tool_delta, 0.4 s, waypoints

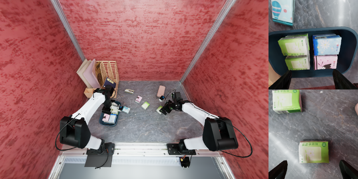R 282 721 367, -34 88 33, 71 1 70, 89. L -195 662 316, 0 100 1, -19 1 -98, 71. Camera 797, 1 77 63, 100 -1 0

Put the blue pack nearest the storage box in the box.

R501500500500500500501 L553466492498500508499
